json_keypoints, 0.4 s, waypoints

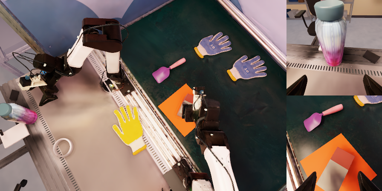R 186 -31 127, 34 58 -74, 86 -51 -1, 72. L -373 394 120, -92 -12 -38, -11 99 -4, 98. Camera -103 -73 898, 16 24 -96, 83 -56 0
{"right": {"points": [145.4, -100.8, 216.0, 146.1, -7.4, 127.6, 225.5, -54.1, 126.9]}, "left": {"points": [-262.7, 408.3, 166.1, -379.1, 452.9, 117.7, -366.0, 335.5, 122.3]}}

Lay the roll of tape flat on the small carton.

{"right": {"points": [146.0, -99.8, 221.1, 148.2, -4.3, 135.1, 227.7, -51.0, 134.8]}, "left": {"points": [-283.3, 403.8, 171.0, -403.6, 448.3, 132.4, -388.8, 330.4, 133.4]}}
